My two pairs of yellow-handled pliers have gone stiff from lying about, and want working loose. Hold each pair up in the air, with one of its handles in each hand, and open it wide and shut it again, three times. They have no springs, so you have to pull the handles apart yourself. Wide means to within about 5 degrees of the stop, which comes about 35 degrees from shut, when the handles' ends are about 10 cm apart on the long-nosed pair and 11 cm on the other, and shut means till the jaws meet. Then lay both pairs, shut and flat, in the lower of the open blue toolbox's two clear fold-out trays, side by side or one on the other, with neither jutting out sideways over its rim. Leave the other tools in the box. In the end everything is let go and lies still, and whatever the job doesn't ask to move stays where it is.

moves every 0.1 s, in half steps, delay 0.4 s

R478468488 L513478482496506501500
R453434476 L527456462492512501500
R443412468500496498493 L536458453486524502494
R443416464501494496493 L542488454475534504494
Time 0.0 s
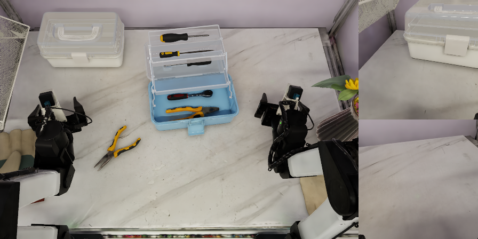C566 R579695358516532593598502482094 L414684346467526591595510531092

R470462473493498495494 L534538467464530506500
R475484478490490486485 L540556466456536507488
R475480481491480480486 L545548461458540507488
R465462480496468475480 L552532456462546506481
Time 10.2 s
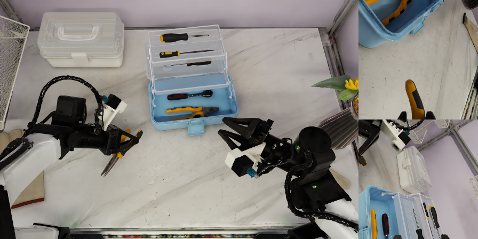C566 R525653316413510548516414548033 L473685319585550514550429451013

R485498481532468493500 L555378489475496445490
R490494488525478496500 L541398495485498459490
R491488490525478496500 L541394499487496459490
R491484492527476496500 L542388501487492459490
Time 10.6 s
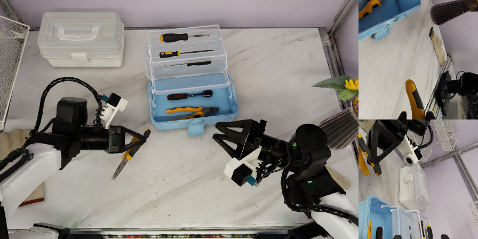C566 R521654313406508533506408538033 L482674315595530512532410470013

R492488497523480498500 L537402498490494464490
R490490496521480497500 L536394500492492464490
R487492496521482497500 L534390502492488464490
R486490500521482497500 L537392498492488464490
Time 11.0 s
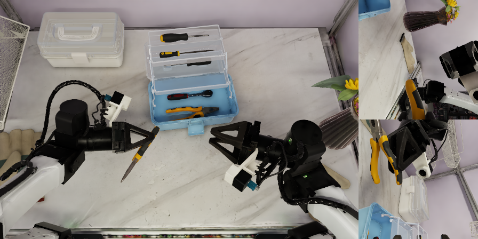C566 R520655311403508525500405530033 L487666313598517512518403483013

R490490500514488498500 L533398499494490466490
R494492499510492500500 L524408504497490471490
R496492497506494499500 L519418507498490475490
R496494497504494499500 L515424509502490478490
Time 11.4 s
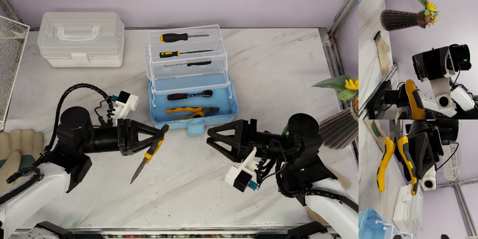C566 R518654311402507518497403522033 L494656311599505512506400494013

R496494497 L513426508506490479490
R498494498 L510426510510490479490
R498498500 L511426508511492482490
L509424508513492482490
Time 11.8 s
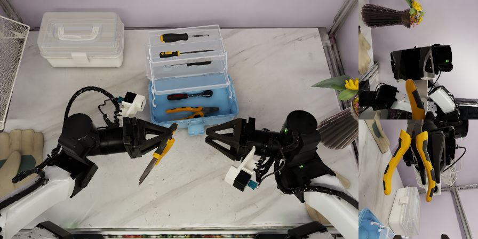C566 R517654311401507516496402518033 L498650310599498514498400504013

R500506500 L509422508513492482490
L509424508513494482490
L505428507515494482490
L503434509517494485490
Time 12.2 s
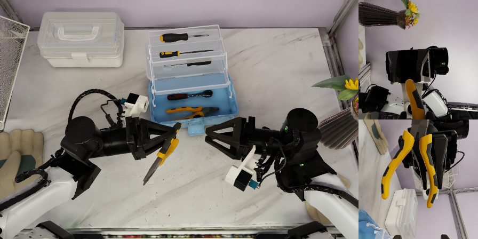C566 R517653311401507514496401517033 L500649310599496516495400507013

L501438508517494485490
L501440508519494485490
L501440508518496487490
L501442506518496487490
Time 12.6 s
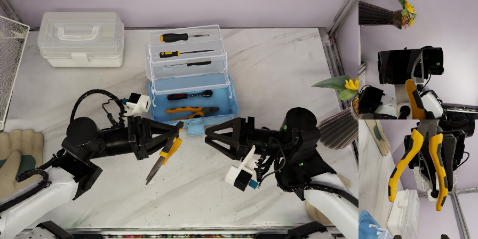C566 R517653311401507514495402518033 L501647310598495517493401509013

L499448506516496489490
L500464502512496492490
L498480500507498495490
L498490500
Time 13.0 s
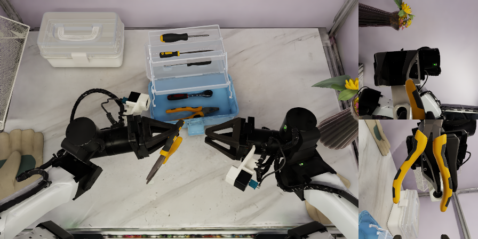C566 R517653311401507514495402518033 L501644311598492518491401506013

hold
hold
hold
hold
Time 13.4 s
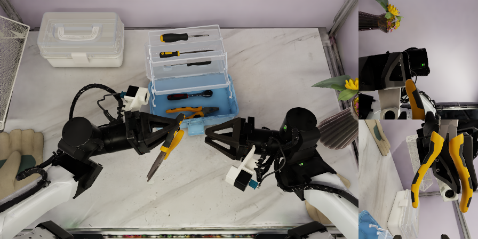C566 R517653311401507514495402518033 L501639311597487518487401500013

hold
R476512500489504504500
R456524499480506509500
R454526498478506508500
R460510507486508508500
R467484515496510510500
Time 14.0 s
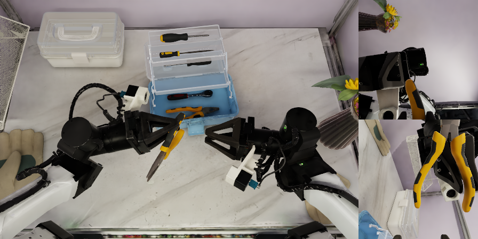C566 R517653311401507513495402518033 L501639311597487518487401500013

R467478515501508508500
R475478514503508507500
R477480514503506505500
R480486513503506505500
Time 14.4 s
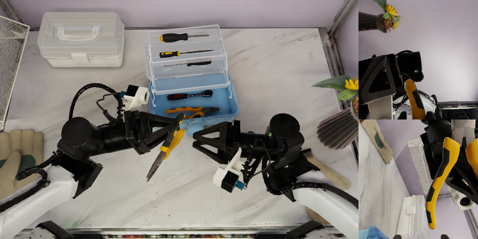C566 R509657309401506512498404527033 L501639311597487518487401500013

R478490510
R482492509
R483490505504502503500
R481490503
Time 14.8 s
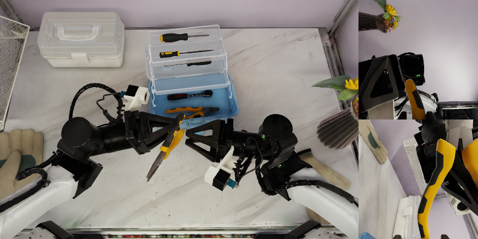C566 R505656311401504514500404527033 L501639311597487518487401500013

R482492501506500503500
R486492502
R491490505
R495488505
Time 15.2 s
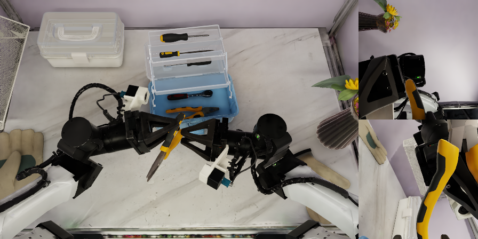C566 R502656311401504513500404527033 L501639311597487518487401500013

R495490503
R495492503
R495492503
R497494504
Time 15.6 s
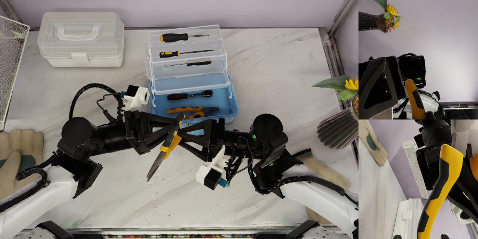C566 R501656311401504513500404527033 L501639311597487518487401500013

R498494502
hold
hold
hold
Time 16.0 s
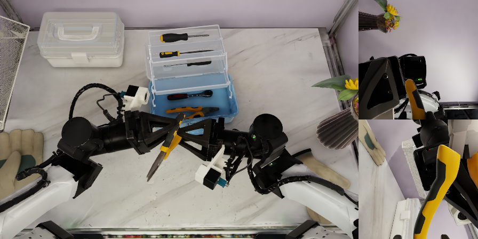C566 R501655311401503514501403525033 L501639311597487518487401500013

hold
R500500500498498500467
R500500500498498500467
R500500500500498500486
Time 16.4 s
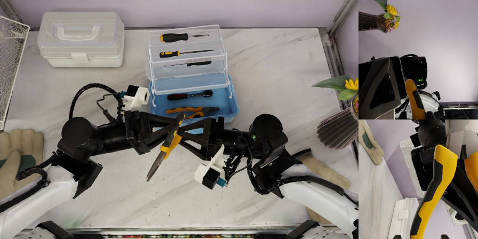C566 R501655311401503514501403525033 L501639311597487518487401500013

R502502500500500500489
R502502500500500500489
R502502500500500500489
R503490507514498492490 L504512501485502508490
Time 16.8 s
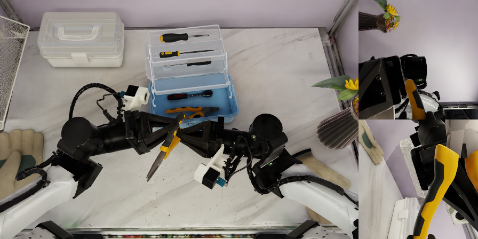C566 R501655311401503514501403525012 L501639311597487518487401500013

R504478513529496485490 L506524501469504515490
R504474513534496479490 L506530501462506518490
R507478507534496479490 L506538499460506520490
R506494501523498484490 L507540495467506517490
R505506497514500488490 L505538495474506512490
R505512495512500492490 L505546493476506512490
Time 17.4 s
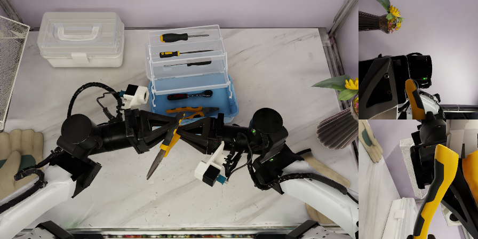C566 R501650313401506512496401514012 L501638312598493519491401507013

R505512495509500493490 L505546493476506510490
R505510495509500493490 L505544493478506510490
R505510497511500496490 L505542493478506508490
R505506497509500495490 L503540492480506509490
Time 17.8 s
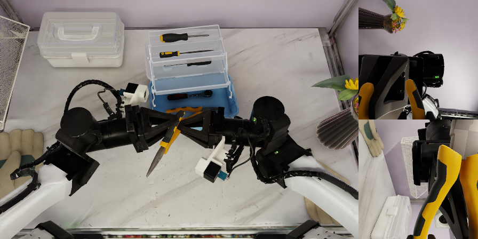C566 R501649314401509512493401510012 L501638312598495520493401511013

R504502499509500497490 L503536494483506507490
R503512494493502507490 L501520494498504500490
R500520490477504516490 L499502496516500491490
R496528485463506524490 L495490495531496483490
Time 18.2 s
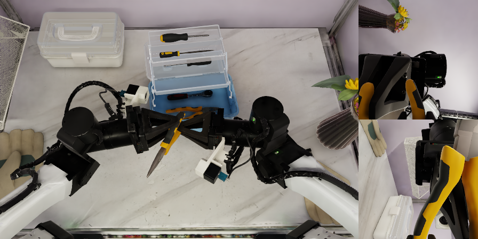C566 R501650313401511511490401509012 L501639312598497520494401513013

R494522485452508530490 L490462496551492474490
R491508484447508536490 L487430496569490465490
R489498482443508537490 L483410495580486461490
R488486486454506535490 L481410495575486464490
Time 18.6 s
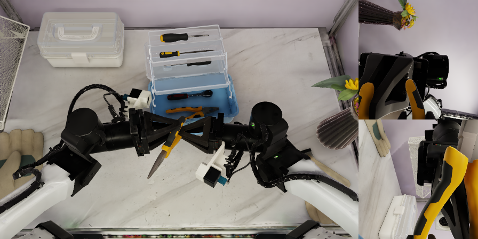C566 R501658311401510513492402517013 L502646311599499517495402518013

R490476490464504530490 L481414495569484467490
R490470496476502524490 L483424495555486473490
R494470499482502519490 L485438493544488479490
R498462510503498509490 L490458496520492489490
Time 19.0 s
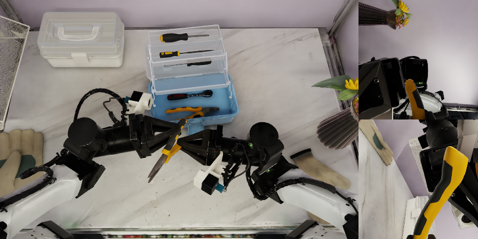C566 R501663308401504516502407536013 L502644311598488516487401503013

R501458516516496499490 L494476501502494500490
R502450523530494491490 L497488504486496508490
R502442523539492484490 L499496508477498514490
R504442523541492483490 L503506509469500517490
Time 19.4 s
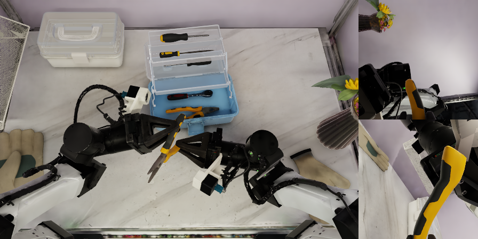C566 R500662308401500517507409540013 L501640310597481516482402492013

R504446523544494481490 L503518507464502520490
R502458514533494485490 L501518504471500517490
R500468510524496490490 L500512502480500513490
R499476506513496496490 L500506502491500507490
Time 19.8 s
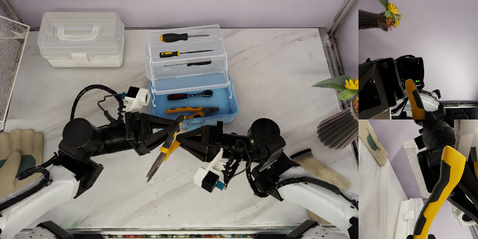C566 R501655311401507513496402519013 L501641311598492517491401509013

R499482506510498500490 L500510500493500505490
R501482506508500501490 L500510500
R501480508508500503490 L500508500
R498492502492502513490 L498496502513498494490
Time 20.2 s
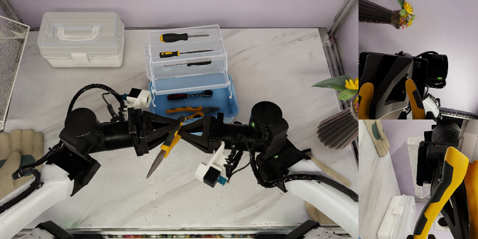C566 R501653312401512512489401509013 L502642311599499517495402518013

R496502497476504520490 L496482501529494487490
R498500498478504521490 L496484501526494488490
R495500495470504523490 L494468501540492482490
R495494495463506524490 L491448503551490476490
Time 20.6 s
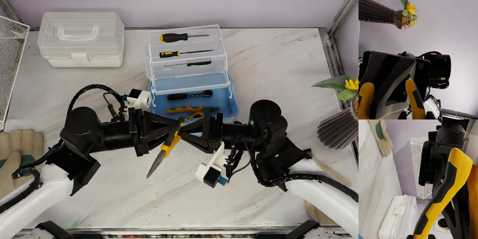C566 R501654312402513512488401509013 L502643311599499517496402519013

R493500493459506525490 L489442502557490473490
R495496495464504520490 L489446502550490478490
R493492495466504521490 L489444502550488478490
R491490494468504521490 L488442498553488477490
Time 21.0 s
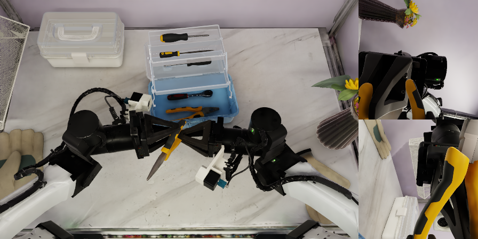C566 R501656311401508513494401516013 L502644310599497516494402518013

R491496492466504521490 L488444498555488477490
R491496492464504522490 L487446496555486477490
R491492492466504521490 L487444496552486479490
R491488494473504518490 L487448496546488479490
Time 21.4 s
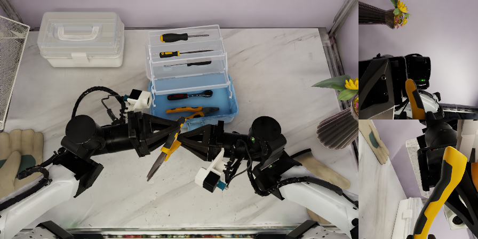C566 R501659310401504514500404528013 L501642311598489517488401507013

R494486497479502515490 L490454496540488482490
R494486501482502513490 L490460496535490486490
R494484499484502511490 L490464496531490487490
R496486501486502510490 L490466496528490489490
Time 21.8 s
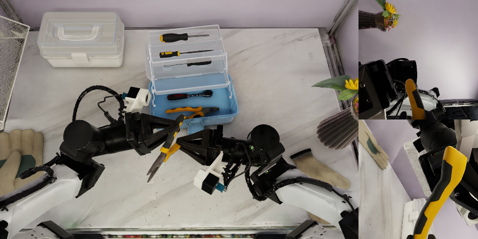C566 R501660308401500515505407536013 L501640311597483517483401497013

R496486501486502510490 L492468497526492490490
R498488502486502510490 L494474497522492492490
R498488502486502508490 L494478497517494493490
R498490500489500506490 L496478499515494492490
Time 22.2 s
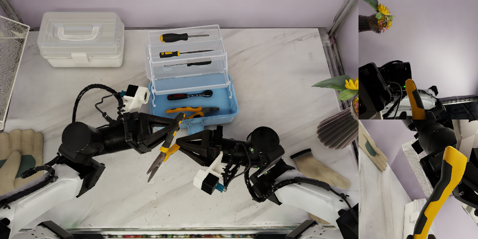C566 R500660308401499515506407537013 L501638310597480517481402491013

R498492498491498505490 L498482500509496493490
R499496496493498503490 L498486500505498495490
R497500493 L500492502
R497504493 L500494502
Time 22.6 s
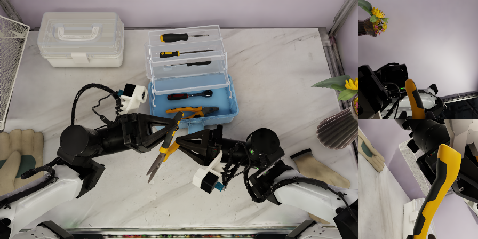C566 R500659309402497517510409540012 L500636310596477517480404484013

R497504493 L500496502
R497504491
R497506493
R499506494
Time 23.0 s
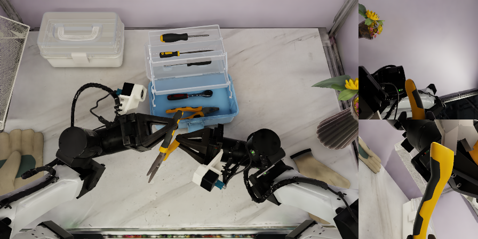C566 R500658310402495518512410542012 L500635310595475517478404481013

R499504494
R499506494
R499506494
R499506496
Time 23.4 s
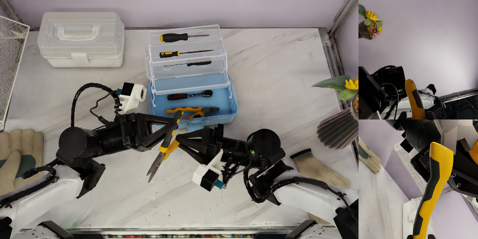C566 R500658310402495518512410542012 L500635310595475517478404482013

R499506496
R499504496
R499504496
R499504496
R501494504516496491490 L504508503485502508490
R504484511529494483490 L505520505471504515490
R507472517545492475490 L507530507456506523490
R508466522553492473490 L509538508447508527490
R508470522556492469490 L511552508440510530490
R507476517554492469490 L510564504433512533490
R506490511539494474490 L508558501445510527490
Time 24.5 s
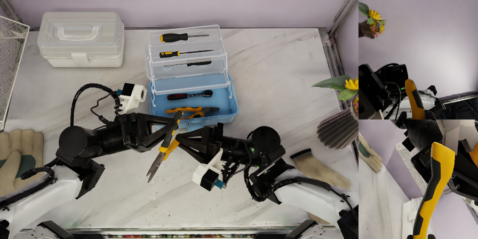C566 R500656311401498516507407535012 L500636310596479519481403487013

R504502503523496482490 L505548497460508520490
R503508496514496488490 L503542492469508515490
R505504497514496492490 L504538490474508512490
R504498499513496494490 L502532490478508510490
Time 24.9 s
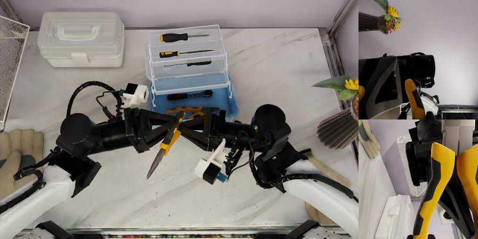C566 R501649314401506514496401512012 L501638312598492520491401507013

R502496498513498496490 L502528490480508509490
R501504494497500506490 L499514492496504501490
R500514488483502515490 L497500491514502492490
R499526484468504523490 L495488491529500485490
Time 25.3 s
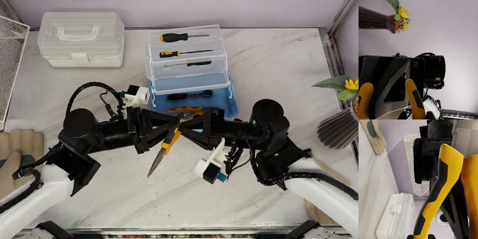C566 R501651314401511514491401511012 L501640312598496520494401512013

R495530481457506527490 L491472492543496477490
R492522478452506530490 L487454492556494471490
R490514476450506534490 L484438487565492466490
R491502480460506530490 L484438487558492469490
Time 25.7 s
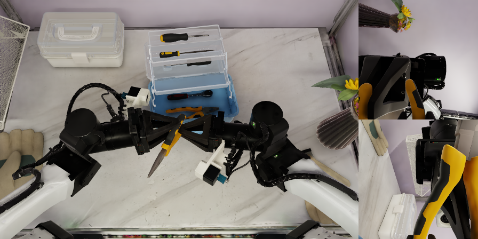C566 R501656312401508514495402519012 L502642311598495519493401511013

R492492486471504526490 L484444487549492474490
R495482493482502519490 L486452487538492480490
R497484495489502514490 L488464490527494486490
R501480504502500502490 L492480497509496495490
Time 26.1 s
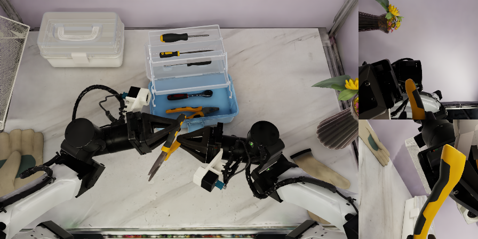C566 R500661309401502516505408539012 L501640311597483518484401494013

R504478511515498492490 L498496502493498507490
R502480511515498492490 L498498502491498507490
R504478515520496487490 L501510504482498511490
R507484517523498486490 L503522507475500514490
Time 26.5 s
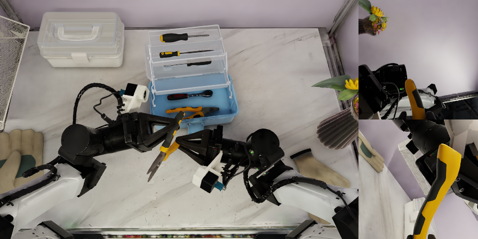C566 R500659309401497517509409539012 L501637310596478516480403488013

R507482517525498486490 L505524507473502516490
R506490511516498491490 L503520505480502513490
R504492511514498490490 L503522505482502513490
R505492509514498490490 L502522502482502513490
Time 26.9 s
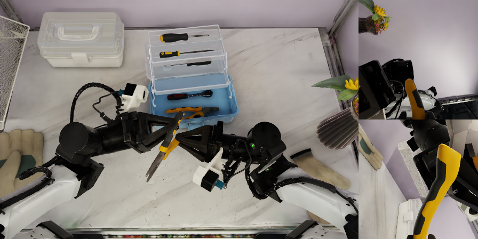C566 R500655311401501514503404528012 L501637311597483518484401496013

R503486509516498491490 L502516502482502511490
R503486509516498489490 L502516500482504511490
R503488507512498490490 L502516500484504511490
R503494505507498493490 L500510500490502509490
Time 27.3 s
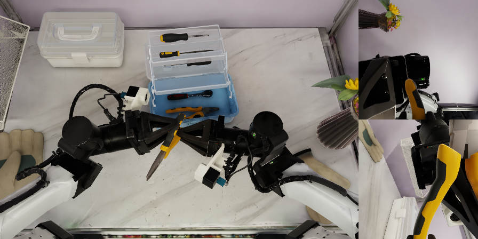C566 R501653312401505514497401517012 L501640311598491518490401508013

L500514498493502507490
L500518498495502505490
L500516498495502505490
L498514498495502505490
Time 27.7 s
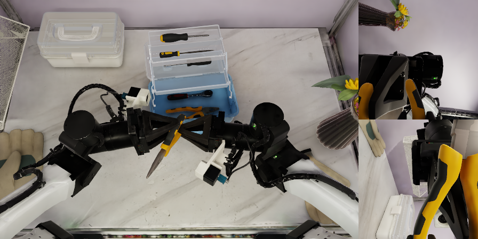C566 R501651313401508513493401512012 L501640312598495518492401513013

L498514498
R502496502 L498512498
R502496502 L498510498
R502494502 L498508498
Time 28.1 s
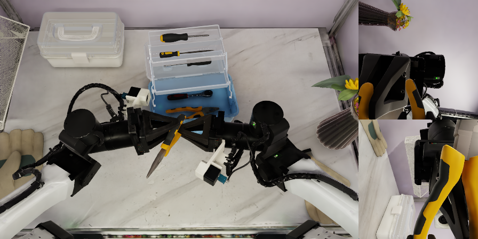C566 R501652313401510513492401511012 L502641312598496518494401515013

R502494502 L500508498
R502494502 L500506498
R501494504 L500506498
R501494504 L500506498
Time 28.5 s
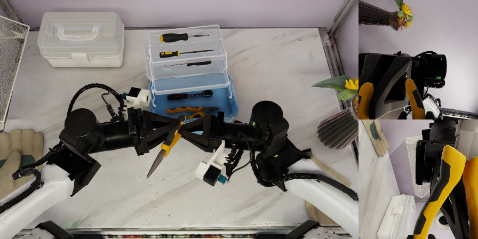C566 R501652313401510513491401511012 L502641311598497518494401515013

R500494502 L500506498
R500494502 L500506498
R500494502 L500506498
R500494502 L500504498
R500494502 L500504498
R500494502 L500504498
R500494502 L500504498
R500494502 L500504498
R500494502 L500504498
R500494502
R500494502
R500494502
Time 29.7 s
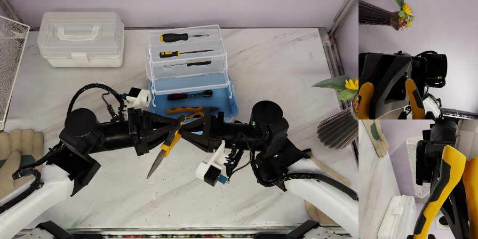C566 R501652313401510512491401511012 L502641311598497518495401515013

R498496500497502504490 L498500498504500499520
R498498500495502505490 L498498498507500495520
R500500500493504505490 L478498496507498495516
R501508508489510502490 L460494497509496495500
R502510513488512500490 L435496491509496495500
R505508517488514500490 L416496492509494497500
R505514517486514498490 L411492489511496496500
R506524515483514495490 L441474490517498495500
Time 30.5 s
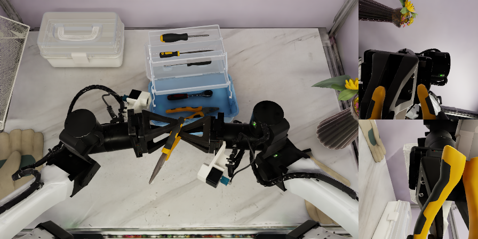C566 R500651311400507507494400507012 L498643310599498516495402517032

R504526511485510493490 L461470489530506505500
R505526507487508494490 L473474493540510517500
R504520503491504494490 L471478503549514525500
R502516498492502497490 L472478511558514530500
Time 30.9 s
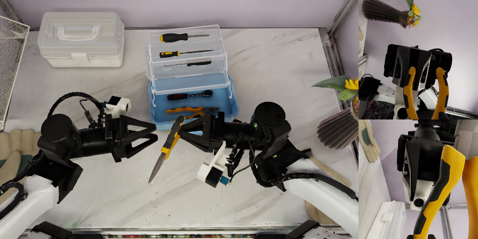C566 R501649312401505510496400508012 L486646308599500517496403522032

R509510506486504487490 L480498513557518534500
R518508511477506480490 L484518513552518537500
R526506529472510473490 L485536516550518539500
R531502544471512471490 L485540516552518539500
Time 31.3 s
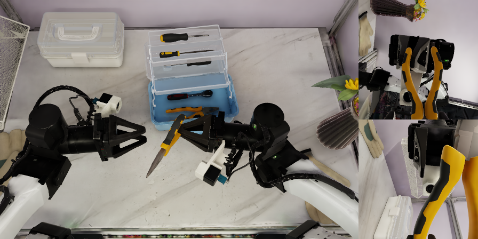C566 R501652313401507513494401513012 L482644308599507509506401511032

R535518555467510468490 L488540522556520542495
R538534561463508465490 L491542531559518545495
R538550565459508465490 L496542536559520545495
R538552563461506465490 L498544536557520544500
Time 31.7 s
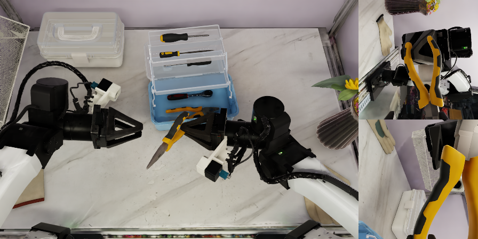C566 R504652317403519518486404526012 L481646310598521500521402495032

R527540541470500475490 L501534533551516535500
R527534541471500477490 L500532538549516535500
R527534545471500477490 L500532545551516535500
R523528544475500481490 L502524549547514532500
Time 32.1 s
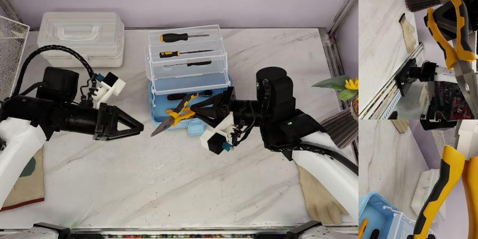C566 R512656332411540521473415546012 L481653313592540495537411475026

R526530549473500479490 L503528551549514533500
R528534549469500479490 L505530554551516535500
R521528542473500481490 L505526554548514530500
R525534543471502479490 L506528558549514533495
